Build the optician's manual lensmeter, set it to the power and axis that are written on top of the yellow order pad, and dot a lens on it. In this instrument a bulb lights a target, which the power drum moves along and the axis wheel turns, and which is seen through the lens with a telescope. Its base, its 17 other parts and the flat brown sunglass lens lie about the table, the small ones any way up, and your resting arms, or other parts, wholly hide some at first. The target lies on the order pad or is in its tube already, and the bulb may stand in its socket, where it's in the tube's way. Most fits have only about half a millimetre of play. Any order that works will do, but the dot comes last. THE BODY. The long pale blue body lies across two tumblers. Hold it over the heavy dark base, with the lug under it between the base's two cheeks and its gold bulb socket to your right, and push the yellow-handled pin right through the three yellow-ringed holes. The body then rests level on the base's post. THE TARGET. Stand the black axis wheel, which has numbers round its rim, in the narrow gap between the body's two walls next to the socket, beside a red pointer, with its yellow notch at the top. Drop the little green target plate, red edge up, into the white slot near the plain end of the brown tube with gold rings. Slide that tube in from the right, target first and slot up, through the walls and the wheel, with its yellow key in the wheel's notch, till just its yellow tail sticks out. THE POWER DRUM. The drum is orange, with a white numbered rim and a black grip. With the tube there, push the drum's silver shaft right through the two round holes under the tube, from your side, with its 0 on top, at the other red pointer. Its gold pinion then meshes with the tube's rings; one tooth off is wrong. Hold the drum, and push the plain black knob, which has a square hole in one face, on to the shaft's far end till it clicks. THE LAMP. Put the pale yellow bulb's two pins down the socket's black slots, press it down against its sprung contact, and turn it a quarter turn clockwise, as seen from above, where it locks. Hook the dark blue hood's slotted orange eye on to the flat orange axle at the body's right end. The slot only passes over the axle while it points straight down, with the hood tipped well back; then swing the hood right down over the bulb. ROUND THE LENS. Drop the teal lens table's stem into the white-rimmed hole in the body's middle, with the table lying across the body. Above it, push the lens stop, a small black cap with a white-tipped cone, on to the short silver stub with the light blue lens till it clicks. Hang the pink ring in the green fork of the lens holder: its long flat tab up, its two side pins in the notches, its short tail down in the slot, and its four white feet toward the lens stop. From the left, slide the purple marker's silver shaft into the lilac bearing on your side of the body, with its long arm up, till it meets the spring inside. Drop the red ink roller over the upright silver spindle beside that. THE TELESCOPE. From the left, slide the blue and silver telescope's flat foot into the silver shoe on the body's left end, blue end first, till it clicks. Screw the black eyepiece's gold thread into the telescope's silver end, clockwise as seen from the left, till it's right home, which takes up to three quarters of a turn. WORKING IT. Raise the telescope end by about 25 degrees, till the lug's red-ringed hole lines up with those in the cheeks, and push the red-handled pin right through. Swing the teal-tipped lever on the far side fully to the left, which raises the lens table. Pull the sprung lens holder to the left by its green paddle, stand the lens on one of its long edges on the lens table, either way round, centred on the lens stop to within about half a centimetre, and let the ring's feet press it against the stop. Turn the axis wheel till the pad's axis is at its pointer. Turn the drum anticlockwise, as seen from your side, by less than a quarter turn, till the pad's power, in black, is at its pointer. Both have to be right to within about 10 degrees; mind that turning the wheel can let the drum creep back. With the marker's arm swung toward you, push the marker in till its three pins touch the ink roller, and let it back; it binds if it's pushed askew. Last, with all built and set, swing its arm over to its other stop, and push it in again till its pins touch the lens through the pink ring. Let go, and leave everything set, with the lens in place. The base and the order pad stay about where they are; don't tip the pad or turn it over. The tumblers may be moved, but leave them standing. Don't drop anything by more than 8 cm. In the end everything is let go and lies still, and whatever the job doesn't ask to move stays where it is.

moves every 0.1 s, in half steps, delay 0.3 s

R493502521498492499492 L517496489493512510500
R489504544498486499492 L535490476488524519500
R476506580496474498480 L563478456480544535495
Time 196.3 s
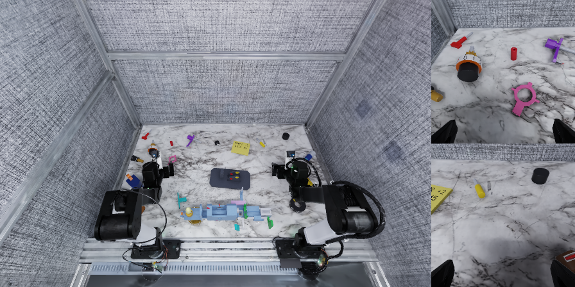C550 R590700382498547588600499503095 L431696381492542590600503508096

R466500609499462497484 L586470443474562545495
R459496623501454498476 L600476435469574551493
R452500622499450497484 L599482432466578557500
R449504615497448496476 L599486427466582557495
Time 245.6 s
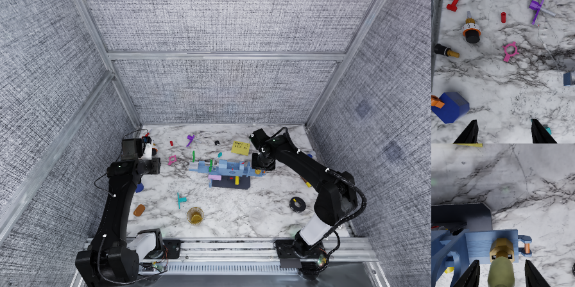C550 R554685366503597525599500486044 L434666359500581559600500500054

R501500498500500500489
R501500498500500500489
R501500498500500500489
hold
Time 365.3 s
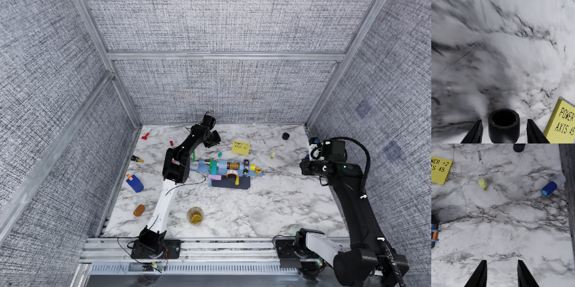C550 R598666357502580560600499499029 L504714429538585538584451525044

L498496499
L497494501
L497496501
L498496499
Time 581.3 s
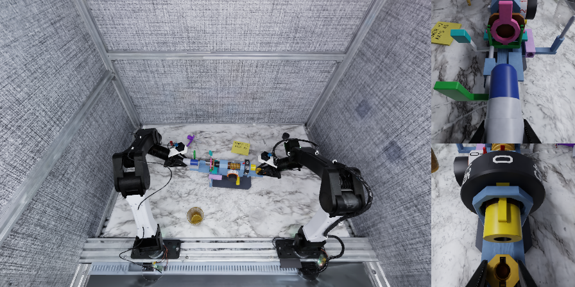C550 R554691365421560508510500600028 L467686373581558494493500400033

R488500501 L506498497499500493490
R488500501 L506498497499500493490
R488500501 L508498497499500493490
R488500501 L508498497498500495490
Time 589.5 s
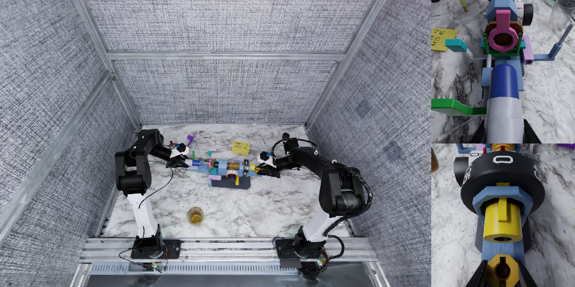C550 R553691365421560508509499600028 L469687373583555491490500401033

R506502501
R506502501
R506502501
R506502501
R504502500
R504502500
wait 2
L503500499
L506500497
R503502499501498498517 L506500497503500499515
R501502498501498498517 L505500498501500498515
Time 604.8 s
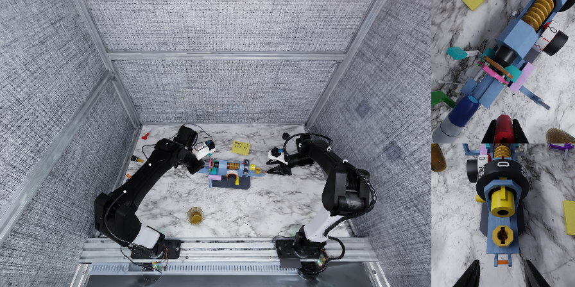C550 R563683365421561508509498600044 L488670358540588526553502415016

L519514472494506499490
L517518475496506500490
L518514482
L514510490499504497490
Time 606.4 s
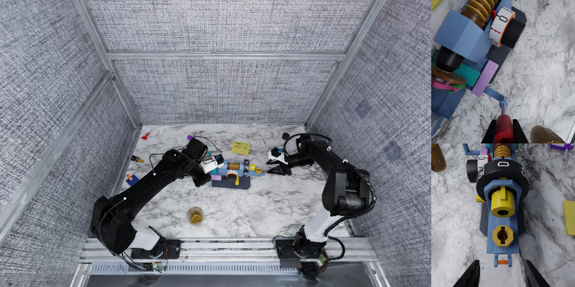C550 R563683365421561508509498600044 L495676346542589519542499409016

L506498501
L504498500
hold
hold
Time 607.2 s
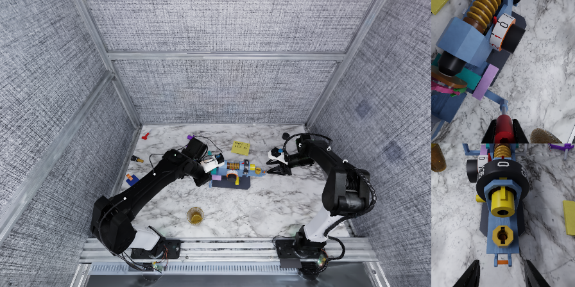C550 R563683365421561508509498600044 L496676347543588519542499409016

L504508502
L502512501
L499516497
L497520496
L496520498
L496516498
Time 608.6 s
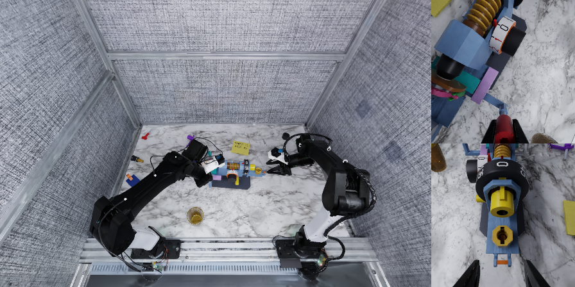C550 R563683365421561508509498600044 L497677347545587521543500410016

L498512499
L498512499
L498512499
L498512499
L498506499
L496500498
L496494498498502504490
L496488498
L496488498
L496488498
L496488498
L496488498
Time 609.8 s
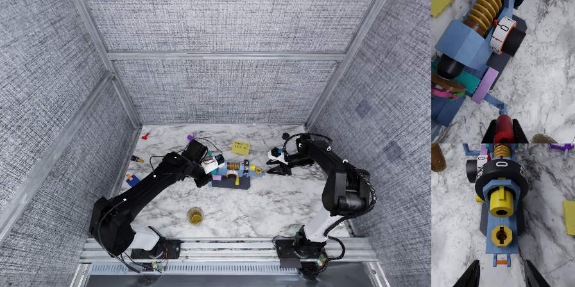C550 R563683365421561508509498600044 L497677347545587521543500410016

L496488498
L497488501
L499490502
L499492502
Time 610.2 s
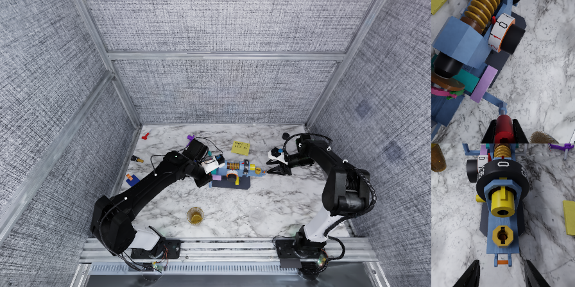C550 R563683365421561508509498600044 L497677347544588520543499410016

L501494503
L501496503
L501496503
L501496503
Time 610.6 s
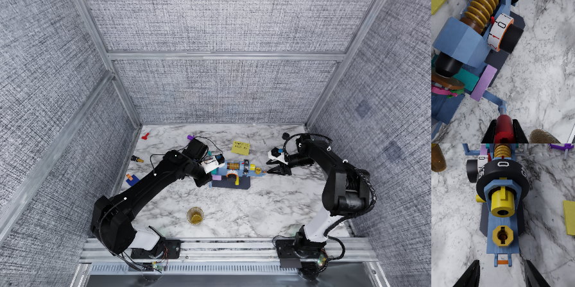C550 R563683365421561508509498600044 L496676346543588519542499409016

L501496503
L501496503
L501496503
L501496503
L501496503
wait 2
L501500503
L500502504502498496490
L500504504
L499508502
L498516499
L497522496
L496528495
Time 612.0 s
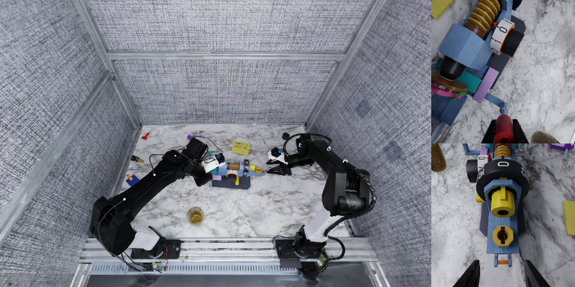C550 R563683365421561508509498600044 L497675347545587521542500409016

L495532493
L495530493
L495524493
L494520495
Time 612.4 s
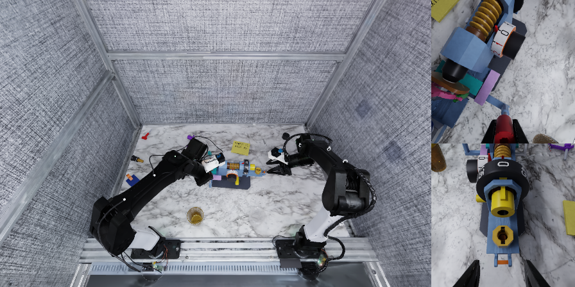C550 R563683365421561508509498600044 L497675348545586522542501409016

L494518495
L495518493
L495520493
L495516493
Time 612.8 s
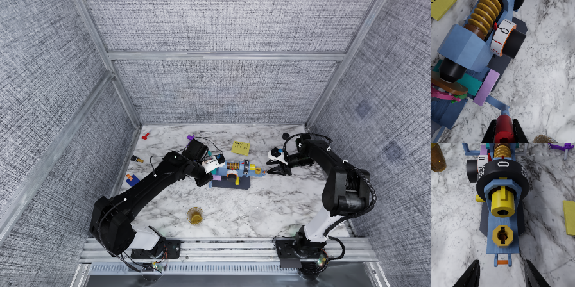C550 R563683365421561508509498600044 L497676348545586522542501409016

L497516494495500502490
L497514494494500503490
L497514494494500503490
L497514494494500503490
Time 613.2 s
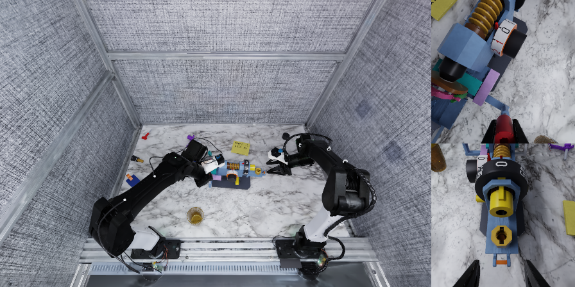C550 R563683365421561508509498600044 L497677348546586522542501409016

L497514494495500504490
L497514494495500504490
L497514494495500504490
L496514495495500504490
L496514495495500504490
L496512495495500504490
L497512494495500504490
L496512495495500504490
L496512495495500504490
L496512495495500504490
L496506495
L494502495
L494496495
L495490493
L495490493
L493490492
L493490492
L495490493
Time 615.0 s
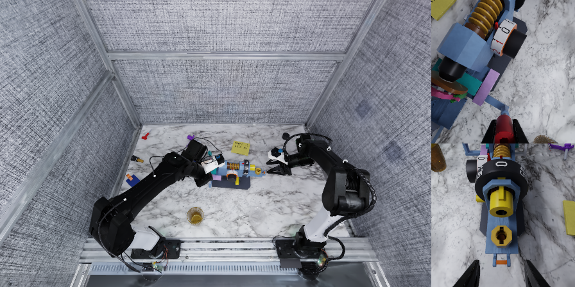C550 R563683365421561508509498600044 L497677348546586522542500409016

L495490493
L493492492
L494492495
L496490498
L501486503
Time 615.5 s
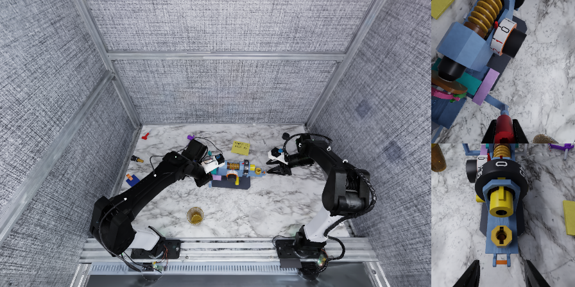C550 R563683365421561508509498600044 L497677347545587521542500409016

L501486503
L501486503
L503488504
L503490504505500496490
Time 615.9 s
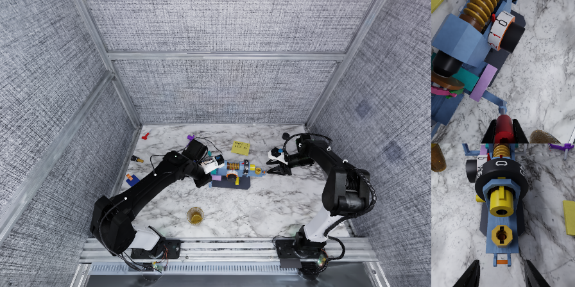C550 R563683365421561508509498600044 L496677346544588519542499409016

L503492504505500496490
L504492505505500496490
L504492505505500496490
L505494507505500496490
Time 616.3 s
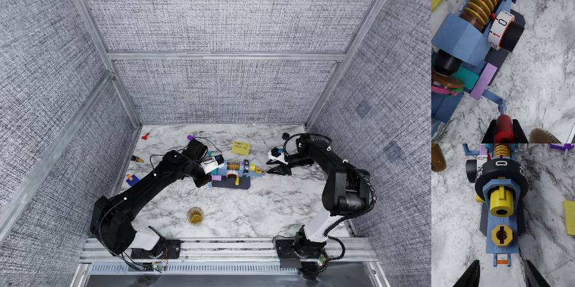C550 R563683365421561508509498600044 L496677346543588519542498409016

L505494507505500496490
L505496507505500496490
L505496507
L505498507
L504500505
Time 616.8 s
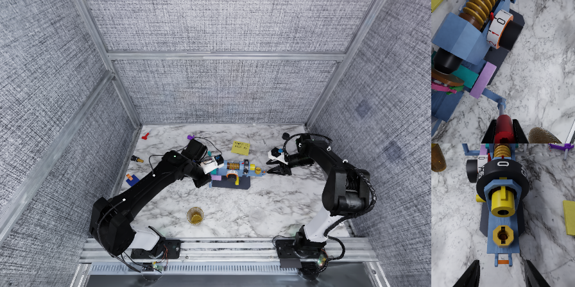C550 R563683365421561508509498600044 L496676346543588519542499409016

L504502502
hold
hold
hold
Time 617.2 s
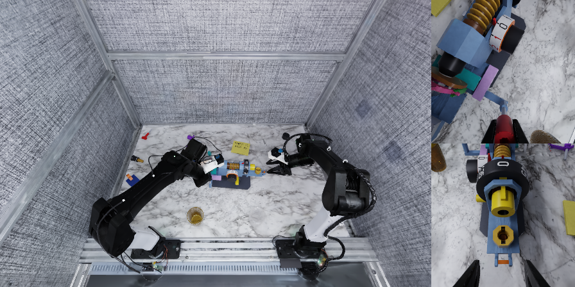C550 R563683365421561508509498600044 L496676347545587521542500409016

hold
hold
hold
L501502498
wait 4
L502502501
hold
L500504500
L500504500
L500506500
hold
hold
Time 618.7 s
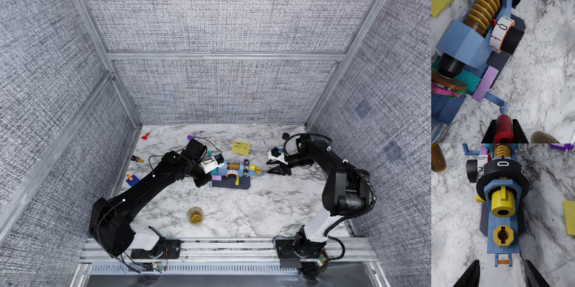C550 R563683365421561508509498600044 L496676347545587520542499409016

L499502502
hold
L499504502
hold
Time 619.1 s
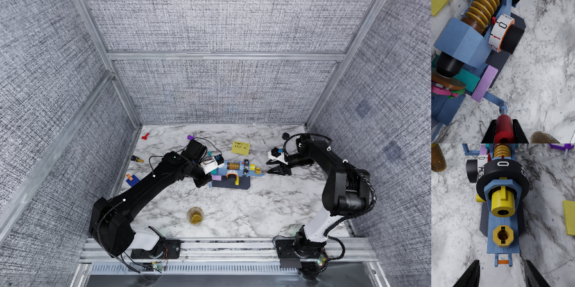C550 R563683365421561508509498600044 L496677347545587520542499409016

L500504500
hold
hold
hold
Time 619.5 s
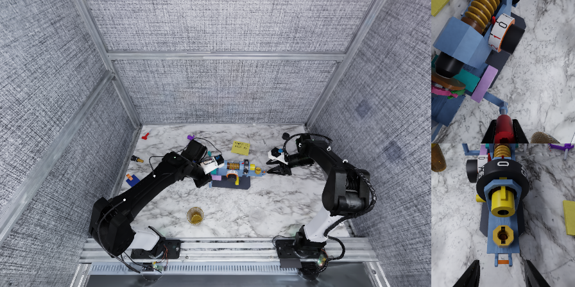C550 R563683365421561508509498600044 L496677347545587520542499409016

hold
L500502500
L500504500
L500506500
L500506500
L500510500
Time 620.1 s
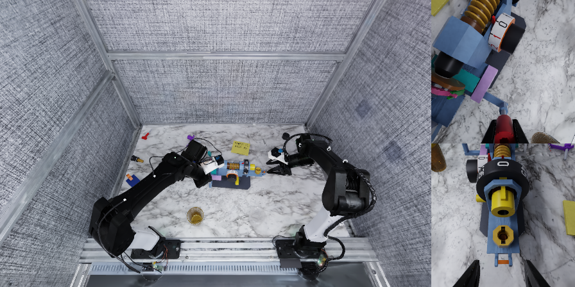C550 R563683365421561508509498600044 L496677347545587520542500409016

L500512500
L501516498
L500518500
L500518500
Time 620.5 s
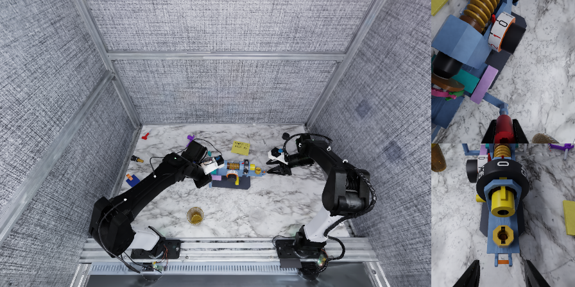C550 R563683365421561508509498600044 L496679347545587521542500409016

L500518500
L500514500
L498508499
L497504501
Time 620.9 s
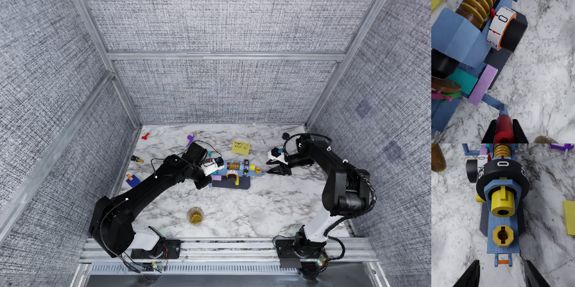C550 R563683365421561508509498600044 L496681347545587521542500409016

hold
hold
L501508498
L501512498
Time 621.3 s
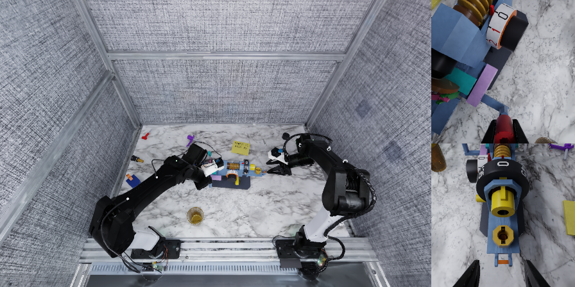C550 R563683365421561508509498600044 L496682347545587521542500409016

L501516498
L500516500
L500512500
L500508500
L498506499
L498504499
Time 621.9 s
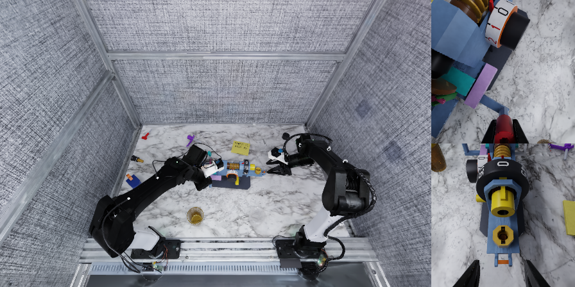C550 R563683365421561508509498600044 L496684347545587521542500409016

L500504500
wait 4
R478494504490498506514 L498502499500500500516
R456486506481498510514 L498502499500500500516
R430478513470498518528 L498500499500500500513
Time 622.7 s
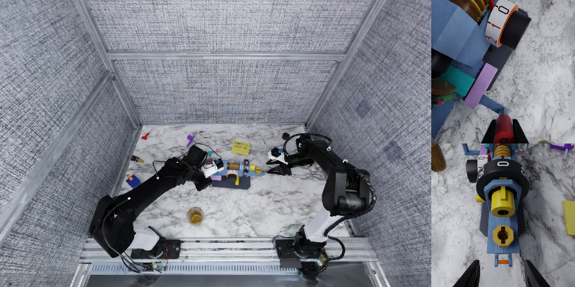C550 R563683365421561508509498600044 L496685347545587521543499410016

R416466515459500526521
R422466511461504527519 L494488499
R434470506465506524509 L487476495
R453478500475506518506 L481466493
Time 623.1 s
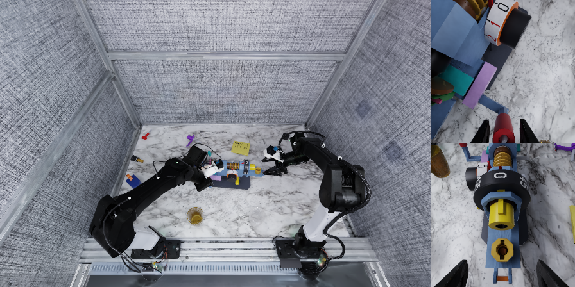C550 R557683366419559501506506600072 L496685347545587521543499410031

R463482506485504515500 L480456492
R471486508492504511500 L462436503505496496500
R473490508497502510500 L447424511506494492500
R478492507498502508500 L453434507505496494500
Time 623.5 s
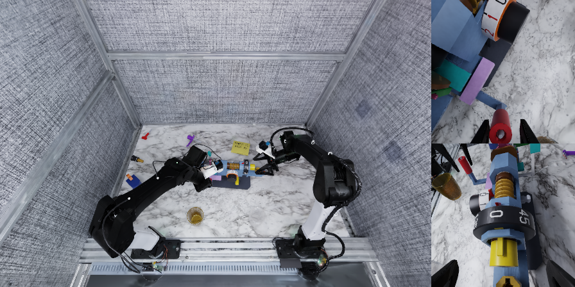C550 R548682366415553493506522597087 L495685345544588519543498410031

R480494503498500508500 L452458518505494491500
R483496502498500508500 L449480528504490488500
R482498500498500508500 L438492545505484487500
R483498498498500508500 L456494533506490488500
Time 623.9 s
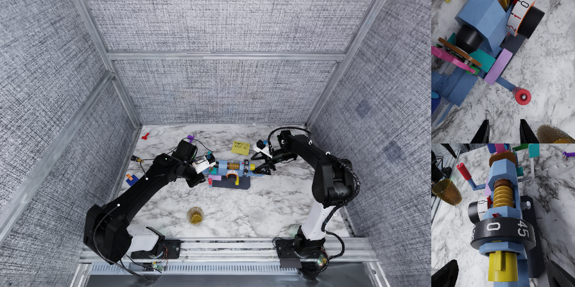C550 R545681367415552493507524597087 L487678348544587524548500412031

R486498497496500507500 L461496536509492487500
R489494499498500508500 L457494543512492486500
R492494498498500508500 L454494548512490486500
R492494498498500508500 L449496555514488487500
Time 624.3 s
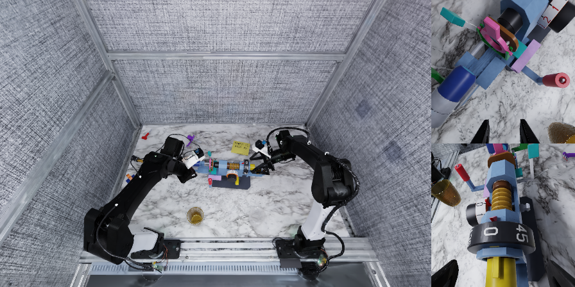C550 R544682367415552494507524597087 L478678354544585529558498418031

R490492497498500508500 L450502557514488487500
R493494496499500506500 L446504560514486487500
R495496497 L446502560515486485500
R496496498 L447500563516488486500
